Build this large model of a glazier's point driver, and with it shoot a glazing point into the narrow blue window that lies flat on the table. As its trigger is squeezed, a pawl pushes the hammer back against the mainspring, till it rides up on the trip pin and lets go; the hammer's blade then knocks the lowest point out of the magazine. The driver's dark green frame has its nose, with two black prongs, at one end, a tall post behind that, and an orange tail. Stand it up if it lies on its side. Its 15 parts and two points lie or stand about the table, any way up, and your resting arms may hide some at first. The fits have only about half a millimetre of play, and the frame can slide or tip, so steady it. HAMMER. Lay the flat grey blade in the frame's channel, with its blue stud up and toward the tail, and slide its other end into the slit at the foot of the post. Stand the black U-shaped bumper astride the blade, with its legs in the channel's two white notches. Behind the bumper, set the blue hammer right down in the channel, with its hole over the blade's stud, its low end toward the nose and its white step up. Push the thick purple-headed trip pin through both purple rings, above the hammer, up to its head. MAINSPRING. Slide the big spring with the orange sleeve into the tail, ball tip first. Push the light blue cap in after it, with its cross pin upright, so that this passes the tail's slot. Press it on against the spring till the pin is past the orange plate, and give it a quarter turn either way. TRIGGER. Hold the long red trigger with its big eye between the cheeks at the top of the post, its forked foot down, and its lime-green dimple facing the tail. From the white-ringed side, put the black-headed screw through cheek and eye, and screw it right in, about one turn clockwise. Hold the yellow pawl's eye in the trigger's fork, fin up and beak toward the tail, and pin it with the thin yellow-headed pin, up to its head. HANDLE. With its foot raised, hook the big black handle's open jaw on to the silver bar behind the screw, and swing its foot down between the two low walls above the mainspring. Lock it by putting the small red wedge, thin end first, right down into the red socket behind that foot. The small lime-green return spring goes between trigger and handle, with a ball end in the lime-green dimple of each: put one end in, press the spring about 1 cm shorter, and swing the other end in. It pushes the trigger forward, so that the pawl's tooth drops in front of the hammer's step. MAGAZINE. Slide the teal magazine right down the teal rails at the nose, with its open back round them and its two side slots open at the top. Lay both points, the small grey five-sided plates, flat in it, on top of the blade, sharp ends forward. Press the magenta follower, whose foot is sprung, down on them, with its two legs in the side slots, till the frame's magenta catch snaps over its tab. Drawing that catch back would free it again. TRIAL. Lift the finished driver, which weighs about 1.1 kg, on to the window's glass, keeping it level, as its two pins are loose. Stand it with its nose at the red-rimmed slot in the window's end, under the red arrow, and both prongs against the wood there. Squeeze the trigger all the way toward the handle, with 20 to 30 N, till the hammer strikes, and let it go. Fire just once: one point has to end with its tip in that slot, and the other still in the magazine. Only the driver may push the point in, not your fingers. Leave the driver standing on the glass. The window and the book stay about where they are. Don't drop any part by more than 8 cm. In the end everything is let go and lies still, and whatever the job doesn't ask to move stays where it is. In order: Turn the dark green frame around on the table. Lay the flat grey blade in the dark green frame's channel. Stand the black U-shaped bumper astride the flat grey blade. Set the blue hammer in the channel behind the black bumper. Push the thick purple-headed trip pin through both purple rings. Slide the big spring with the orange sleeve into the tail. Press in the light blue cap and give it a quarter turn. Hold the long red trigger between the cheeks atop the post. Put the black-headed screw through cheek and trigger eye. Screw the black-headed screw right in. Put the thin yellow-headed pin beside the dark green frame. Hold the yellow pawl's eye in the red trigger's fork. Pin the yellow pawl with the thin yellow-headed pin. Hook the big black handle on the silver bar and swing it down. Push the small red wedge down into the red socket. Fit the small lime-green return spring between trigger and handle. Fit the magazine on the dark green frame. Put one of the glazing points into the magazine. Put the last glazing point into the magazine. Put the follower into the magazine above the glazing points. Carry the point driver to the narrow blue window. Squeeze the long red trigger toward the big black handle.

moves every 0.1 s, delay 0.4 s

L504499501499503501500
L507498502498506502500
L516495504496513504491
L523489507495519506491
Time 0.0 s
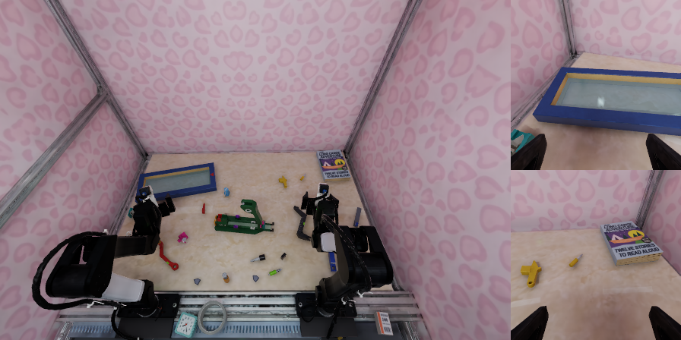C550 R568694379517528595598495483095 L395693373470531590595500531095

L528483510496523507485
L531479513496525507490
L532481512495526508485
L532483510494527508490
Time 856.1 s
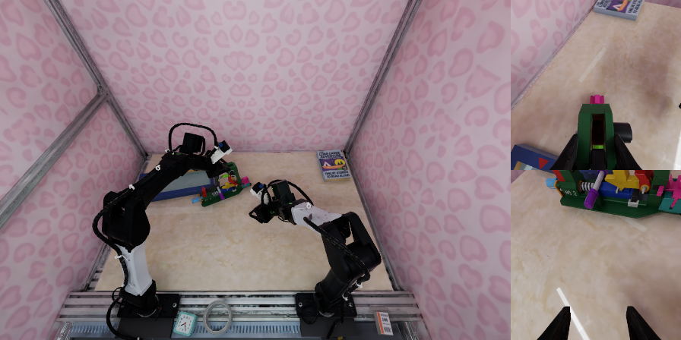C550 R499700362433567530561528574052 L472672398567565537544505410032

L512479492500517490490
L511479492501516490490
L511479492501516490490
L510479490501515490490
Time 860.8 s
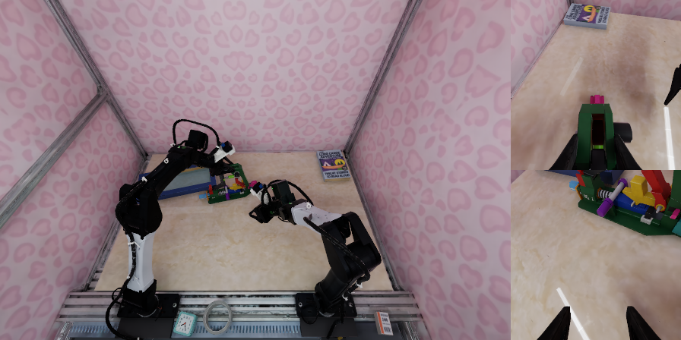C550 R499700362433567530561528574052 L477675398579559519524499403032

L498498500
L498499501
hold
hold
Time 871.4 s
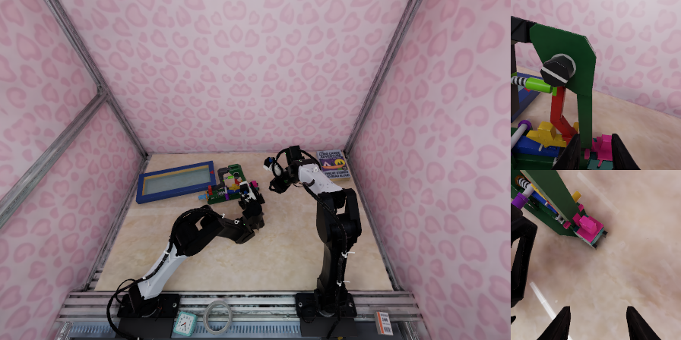C550 R520695392455584531562504578053 L493693391478499598594474521030

L497507499
L499504499
L499502500
hold
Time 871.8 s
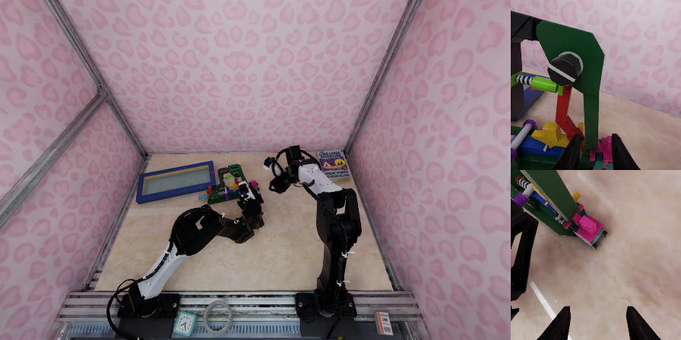C550 R520695392455584531562504578053 L490695392475500597594475525030

hold
hold
L499501506
L498500511
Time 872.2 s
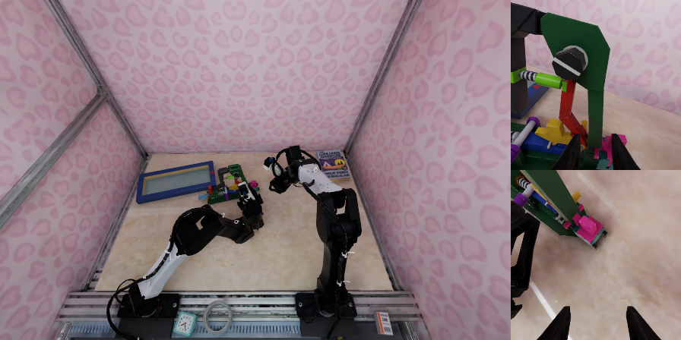C550 R520695392455584531562504578053 L490696392474501597594476525030

L497500517500501500500
L498498520
L502496514501503499500
L504495512501503499500
L505496511501503500500
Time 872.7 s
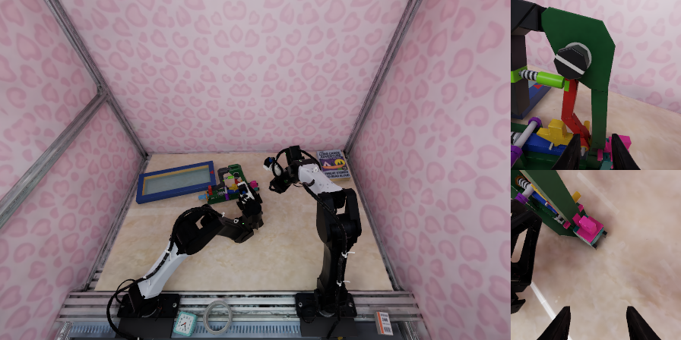C550 R520695392455584531562504578053 L488697394472502596593477527030

L505495512501503499500
L504496510501503499500
L502496511
L503495511
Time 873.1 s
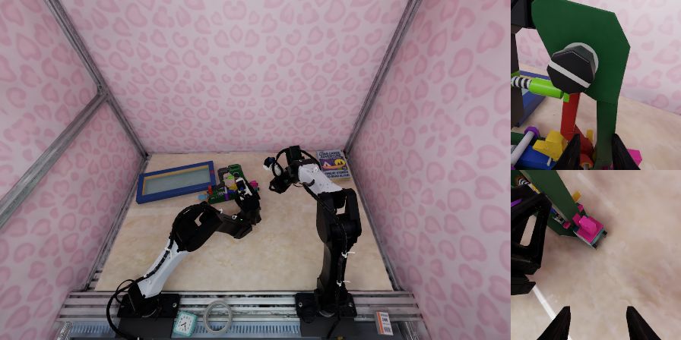C550 R520695392455584531562504578053 L487697398472502596593477527030

L503495511
L503495511
L503496508
L504496506
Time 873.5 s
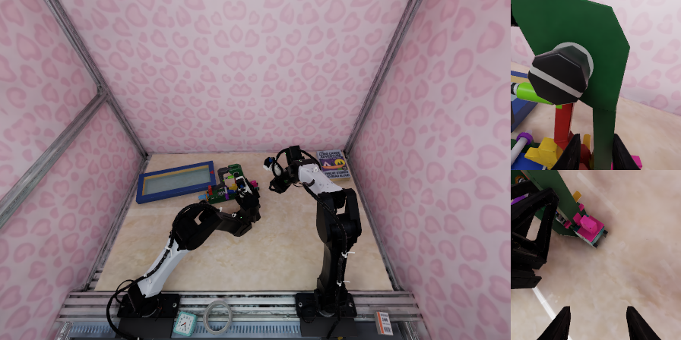C550 R520695392455584531562504578053 L486697400473502596594477526030

L505496503
L505495503
L505495503
L505495503
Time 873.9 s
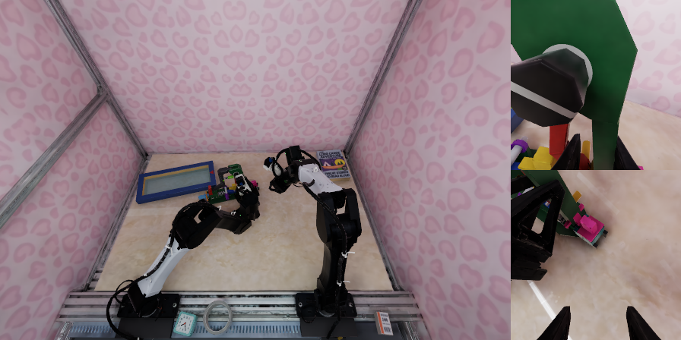C550 R520695392455584531562504578053 L486697402474502596594477526030

L504495502
L502497501
L501498500
hold
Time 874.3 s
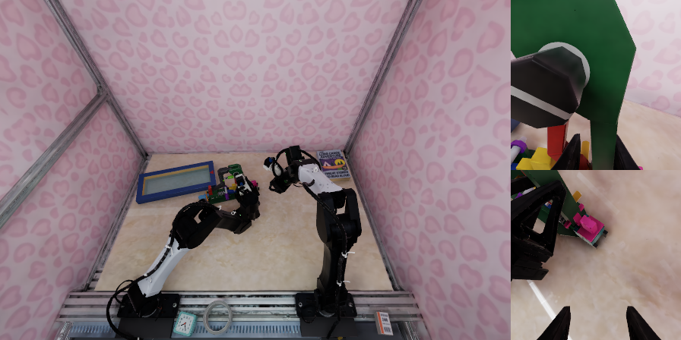C550 R520695392455584531562504578053 L486697403474502597594477526030

hold
hold
hold
hold
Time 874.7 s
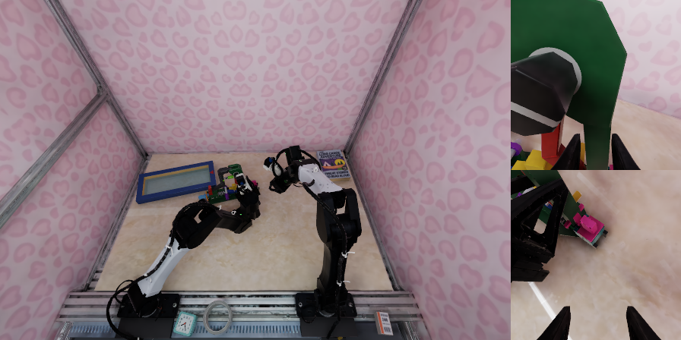C550 R520695392455584531562504578053 L487696403475501597594477525030

hold
L500498500501500500470
L500498500501500500470
L500499500501500500485
L500499500501499500485
L500499500501499500485
hold
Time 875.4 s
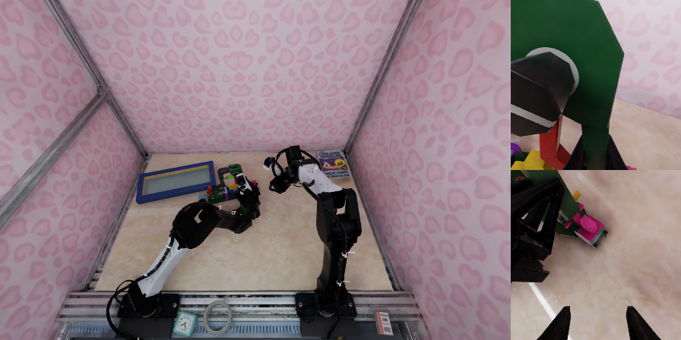C550 R520695392455584531562504578053 L487696403475501597594477524017

hold
hold
hold
hold
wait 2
